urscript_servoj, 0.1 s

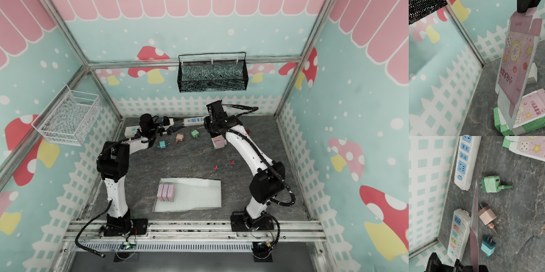R joints 25 95 95 -48 1 91, 410 -117 258, 62 26 -74, -68 -28 -67, 4. L joints -14 123 78 47 64 30, 478 33 213, 22 -97 1, -83 -20 -53, 34. Camera -152 -93 922, 60 0 -80, -3 -100 -2
servoj([0.4379, 1.6551, 1.6539, -0.8293, 0.0248, 1.5967]) # right
rq_move(244) # right
servoj([-0.2508, 2.1436, 1.3663, 0.8122, 1.1090, 0.5264]) # left
rq_move(161) # left

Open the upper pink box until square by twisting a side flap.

servoj([0.4757, 1.6974, 1.7635, -1.0452, -0.0033, 1.2051]) # right
rq_move(252) # right
rq_move(162) # left
